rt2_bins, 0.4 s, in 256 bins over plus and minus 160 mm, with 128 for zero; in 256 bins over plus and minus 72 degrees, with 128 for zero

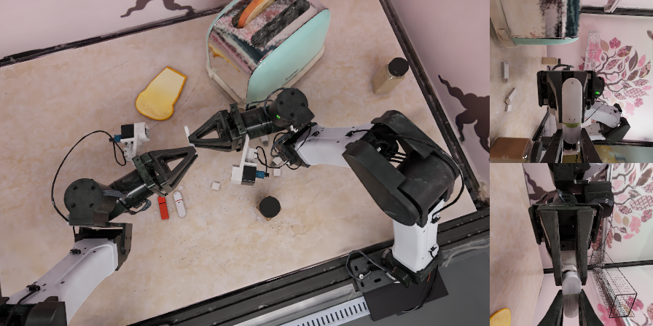R 359 34 173, -1 100 8, 4 -8 100, 16. L 334 56 175, 26 -96 -2, 4 -1 100, 15. Camera 164 7 750, 21 -8 -97, -30 -95 1

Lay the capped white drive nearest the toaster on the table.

0 112 132 126 127 127 132 255 142 139 130 128 128 134 253
